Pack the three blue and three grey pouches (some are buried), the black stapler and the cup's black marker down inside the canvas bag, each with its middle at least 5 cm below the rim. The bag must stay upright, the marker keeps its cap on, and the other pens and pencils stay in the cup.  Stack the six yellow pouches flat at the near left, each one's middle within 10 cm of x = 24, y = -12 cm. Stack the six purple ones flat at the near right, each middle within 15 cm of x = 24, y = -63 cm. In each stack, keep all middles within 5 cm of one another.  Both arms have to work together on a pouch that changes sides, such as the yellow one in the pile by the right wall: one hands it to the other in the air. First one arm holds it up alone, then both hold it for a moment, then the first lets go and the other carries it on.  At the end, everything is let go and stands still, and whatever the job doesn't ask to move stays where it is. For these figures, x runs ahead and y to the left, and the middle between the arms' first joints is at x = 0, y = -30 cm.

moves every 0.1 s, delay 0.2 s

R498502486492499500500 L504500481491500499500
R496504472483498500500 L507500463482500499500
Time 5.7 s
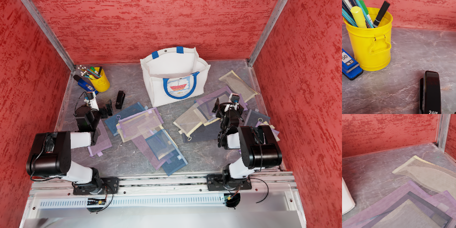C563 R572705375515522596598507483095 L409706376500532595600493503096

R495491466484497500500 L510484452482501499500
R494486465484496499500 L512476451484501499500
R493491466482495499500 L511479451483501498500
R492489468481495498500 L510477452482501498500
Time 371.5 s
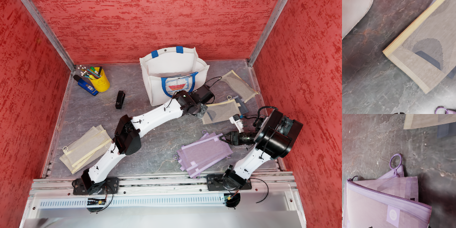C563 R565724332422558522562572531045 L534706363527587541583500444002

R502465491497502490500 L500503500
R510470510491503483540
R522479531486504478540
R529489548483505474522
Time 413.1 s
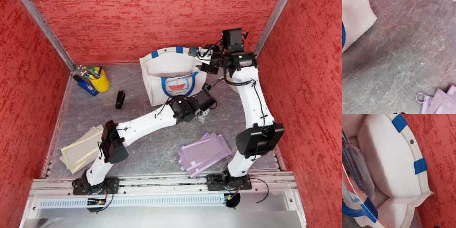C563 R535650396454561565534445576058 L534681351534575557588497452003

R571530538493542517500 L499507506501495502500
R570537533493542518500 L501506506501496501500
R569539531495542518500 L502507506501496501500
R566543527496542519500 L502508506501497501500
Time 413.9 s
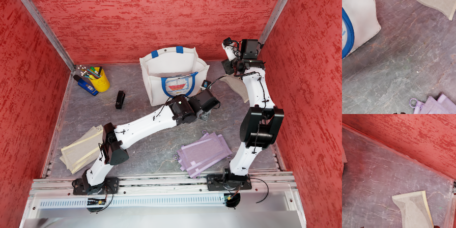C563 R573676413491566575590473535058 L534678351532574559590496456003

R557552516506544519500 L502505501
R553558509505541516500
R550564503503537514500
R536542501503526509500
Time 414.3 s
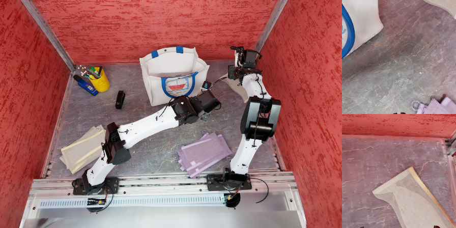C563 R588697417509569572599490497058 L534681352530575560591498458003

R524517501504517505500
R514494503506510502500
R509486504507507501500
R508488502505505500500
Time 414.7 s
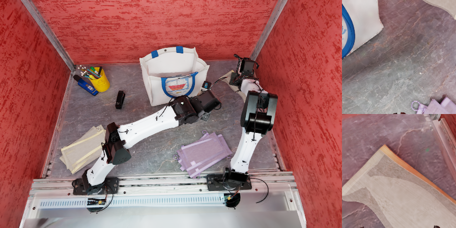C563 R596714417519572567597498474058 L534681352530575560591497458003

R508489501504505500500
R507491500503503500500
R505492499503502500500
R504493499
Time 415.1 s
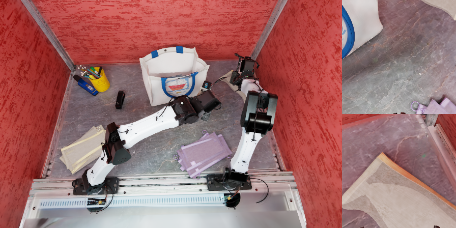C563 R598712418521570568596500471058 L534681352530574560591497458003

R501494499
R500492500
R499492501
R499495500
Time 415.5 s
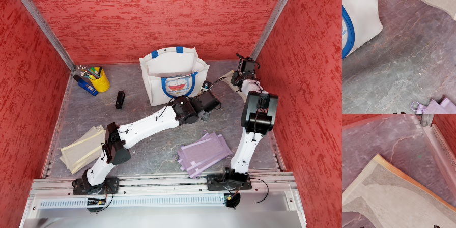C563 R599712418522569569595501469058 L534681352530574560591497458003

hold
R499503499
R499503499
R499503500
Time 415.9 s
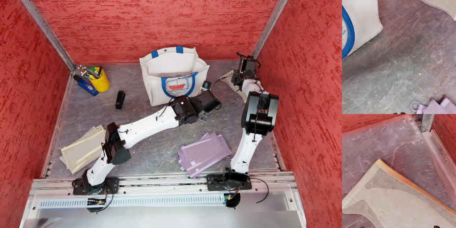C563 R599710418522568570595501469058 L534681352530574560591497458003

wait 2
R508517514495499501500
R516533527491498502500
R524548540488498503500
R526563539484498505500
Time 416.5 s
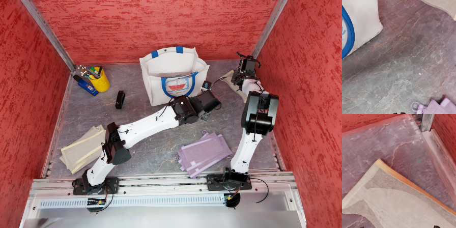C563 R600710420522568570595501469058 L534681352530574560591497458003

R523566535484498505500
R521559535486498505500
R513547527491497503500
R507539517495497502500
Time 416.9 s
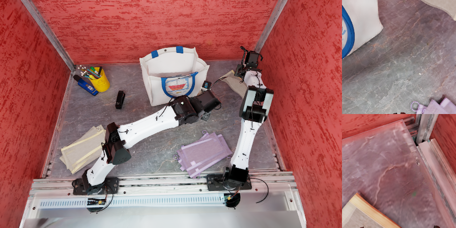C563 R610721437522572565595500467058 L534681352530574560591497458003

R499534501494497502500
R497526498495498502500
R497520497496498502500
R497518498496498501500
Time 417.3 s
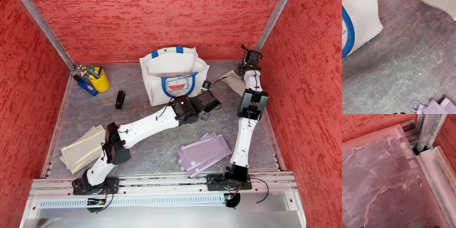C563 R614728444522573564595500468058 L534681352530574560591497458003

R497518498496498501500
R497518498496498501500
R497518498496498501500
R497516497497498501500
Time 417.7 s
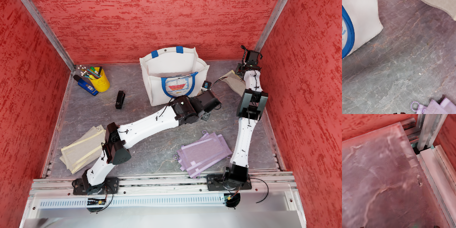C563 R614728444522574564595500468058 L534681352530574560591497458003

R498509498
R499502499
hold
hold
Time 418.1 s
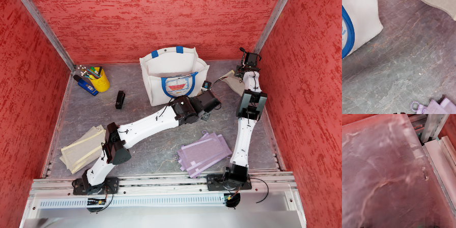C563 R613733444520576562595500469058 L534681352530574560591497458003

R500503499
R500506499
R500508497
R500508496
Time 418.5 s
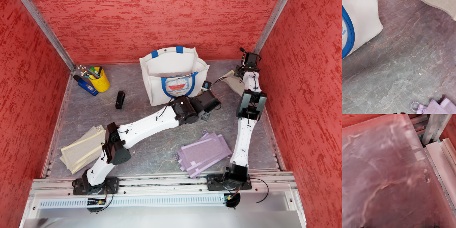C563 R613733445520574564595500470058 L534681352530574560591497458003

R498505487499501500500
R495502478501501500500
R491505465498501501500
R488506459495501502500
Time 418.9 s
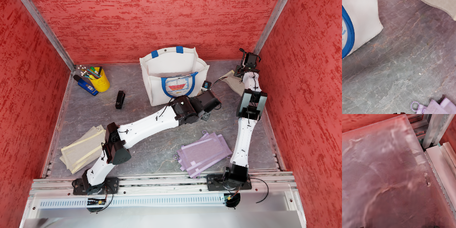C563 R613733444520572566595500470058 L534681352530574560591497458003

R486507458494501502500
R484508456493501502500
R482507455492500503500
R481507455492500503500
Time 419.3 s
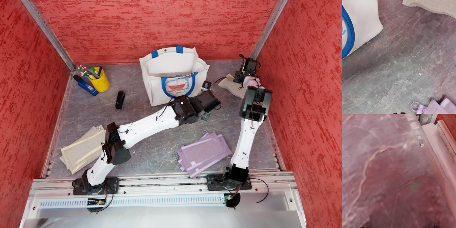C563 R610733431520574565595500470058 L534681352530574560591497458003

R479507456492500503500
R477508456492499502500
R473509457492498502500
R472510457491498502500
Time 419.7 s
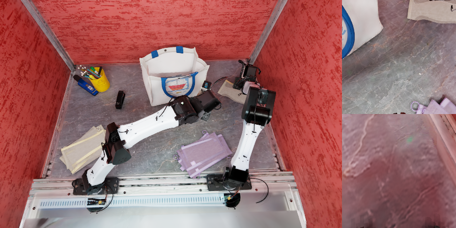C563 R606732420519576562595501470058 L534681352530574560591497458003

R471511456491498502500
R470510456490498502500
R469510455490497502500
R469509456490497502500
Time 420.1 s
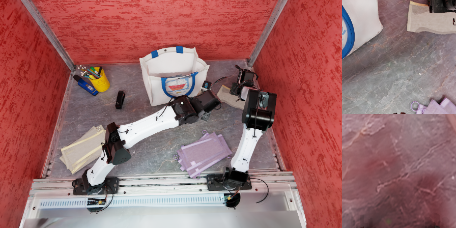C563 R600732410517577561596501472058 L534681352530574560591497458003

R468509455490497502500
R468510456490497502500
R467510458490496502500
R467510458490496502500
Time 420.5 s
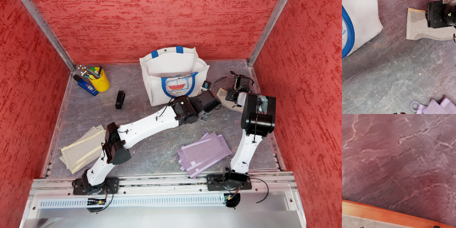C563 R591732400514579559597500476058 L534681352530574560591497458003

R467511459490496502500
R466510458490495502500
R467508461490495502500
R470507464490496502500
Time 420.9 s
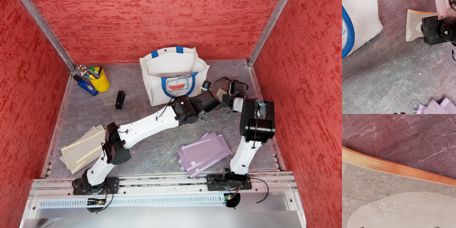C563 R581732389510582557598500482058 L534681352530574560591497458003

R475508468491497502500
R484508475492498502500
R486507477493499502500
R487507478493499502500
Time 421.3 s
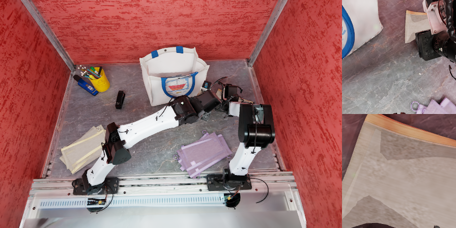C563 R573732383507584554599499488058 L534681352530574560591497458003

R485507477493498502500
R485507479493499502500
R486507480493499502500
R486506480493499502500
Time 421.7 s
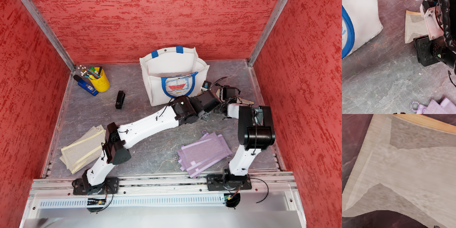C563 R571733381506584553600499490058 L534681352530574560591497458003

R487506479493499502500
R489506480493499503500
R492506483494500502500
R494505485495500502500
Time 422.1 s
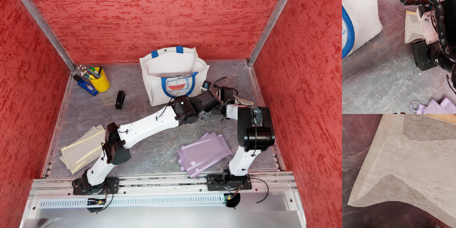C563 R568733379505585552600499492058 L534681352530574560591497458003

R494505486495500502500
R494505486495500502500
R495505486495500502500
R495505487495500501500
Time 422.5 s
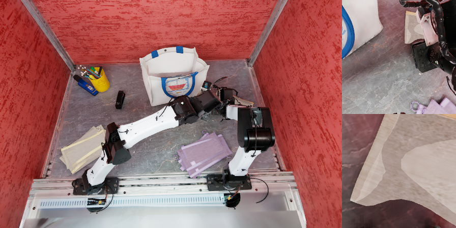C563 R568733379505585552600499493058 L534681352530574560591497458003

R500500500500500500500
R500500500500500500500
hold
hold
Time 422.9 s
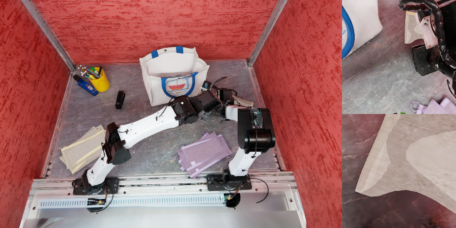C563 R567733377504586551600500493058 L534681352530574560591497458003

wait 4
R504496500498499500500 L505519504497501501500
R507491499496499500500 L511537507494502502500
R511480501496499500500 L515553513493501503500
R515468505497499500500 L515563518493499504500
R517454510499498500500 L521560516499498504500
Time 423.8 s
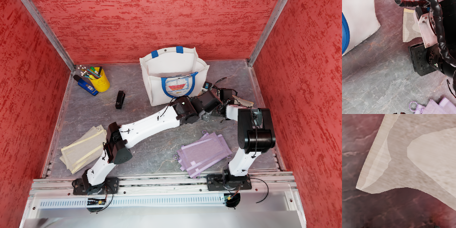C563 R567733375502589546600501494058 L537688354530577557590496457003

R516441517501495499500 L527551513506497502500
R524445502496490501534 L522530507506498500500
R533455483488486502534 L513513502505499500500
R543465467482485504518 L506499500503499499500
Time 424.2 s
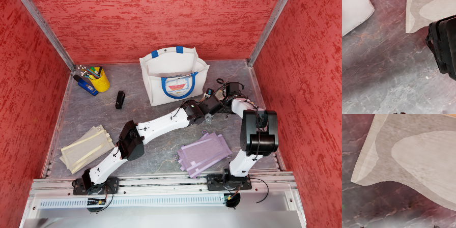C563 R572721377500591541600502496073 L542708358524579556591501459003

R543468462480483505500 L503492503504499498500
R546468473486485505500 L502495503503498499500
R551472483489488505500 L500497503503498500500
R535483490493491504500 L499497502
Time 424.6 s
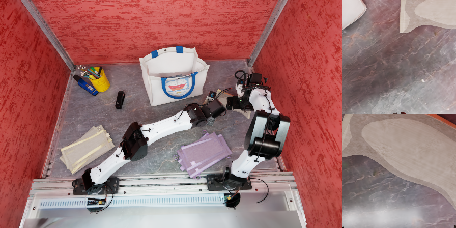C563 R589710368493597525600506503091 L544708358526579556591500458003

R517490496497492503500 L498500502
R500495498499493502500
R497495504501494501500
R501494508503496499500
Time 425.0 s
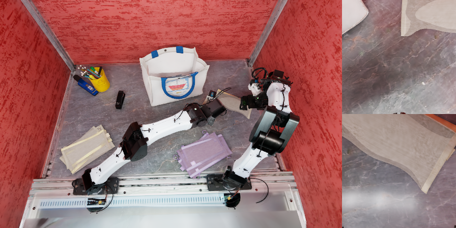C563 R598707364489598517599510507091 L544707359525578558591501459003

R503494510504497499500 L500502499
R503495510504498499500 L500502499
R503496508503499499500 L500502499
R502499505 L499502499
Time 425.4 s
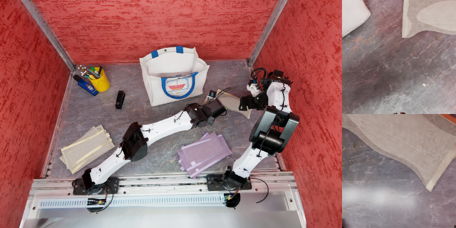C563 R598707364488598517599511510091 L544707359525577559592501460003

R501500503 L499502499
L499502499
L499502499
L499502499
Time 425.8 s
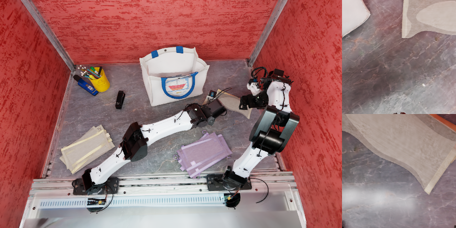C563 R598706365488598518599510511091 L544707359525577559592501460003

hold
hold
hold
hold
hold
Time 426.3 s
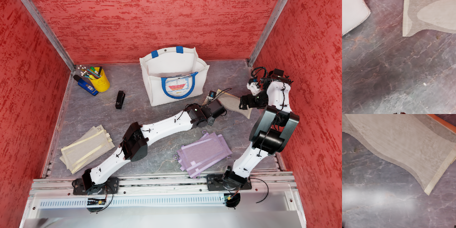C563 R598706365488598518599510511091 L544708358524577559592502460003

hold
R498497518493513499500 L503500507500506500500
R495493537486526498500 L506499514500511500500
R493492558488532495500 L504500514499509500500
R492494560490534493500 L502500512499505500500
R492496557497530492500 L502499509
R492496561503526491500 L503500504
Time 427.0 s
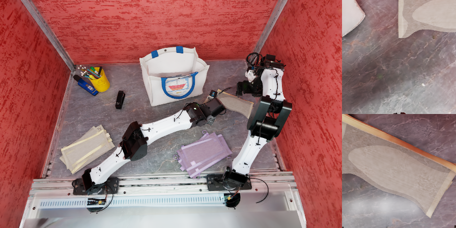C563 R595703385493598517600508495091 L544707360527578557589502455003

R497500535501519493500 L502502502
R503502512499513495500 L501503502
R508504491495509497500 L501503502
R512503488495507497500 L501502501
